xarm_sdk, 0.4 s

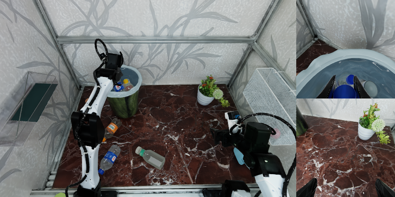R 247 -283 237, 82 18 -54, 21 -98 0, 90. L 586 268 275, 75 31 -59, 49 -86 17, 29. Camera -109 60 886, 64 -1 -77, -1 -100 0
right.set_servo_cartesian([247.1, -282.5, 237.0, 180.0, -57.2, 12.4])
right.set_gripper_position(840)
left.set_servo_cartesian([585.7, 267.9, 275.3, 163.8, -52.4, 42.6])
left.set_gripper_position(267)

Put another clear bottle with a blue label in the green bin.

right.set_servo_cartesian([246.9, -282.5, 236.7, 180.0, -57.2, 12.4])
right.set_gripper_position(850)
left.set_servo_cartesian([589.6, 264.8, 200.4, 161.3, -45.5, 46.1])
left.set_gripper_position(233)
